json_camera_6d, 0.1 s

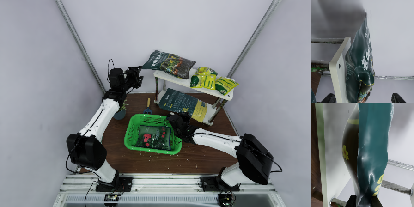R 213 76 739, 44 -47 77, 0 -85 -52, 15. L -87 -186 655, 52 -64 57, -2 -67 -74, 65. Camera 792, -1 -65 -76
{"right": {"position": [0.213, 0.076, 0.739], "rotation": [-0.899, -0.229, 0.373, 0.001, -0.854, -0.521], "gripper": 0.015}, "left": {"position": [-0.087, -0.186, 0.655], "rotation": [-0.852, -0.377, 0.363, -0.018, -0.673, -0.740], "gripper": 0.065}}

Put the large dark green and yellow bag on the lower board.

{"right": {"position": [0.221, 0.056, 0.771], "rotation": [-0.921, -0.216, 0.323, 0.017, -0.852, -0.524], "gripper": 0.000}, "left": {"position": [-0.087, -0.186, 0.655], "rotation": [-0.852, -0.377, 0.364, -0.018, -0.673, -0.739], "gripper": 0.065}}
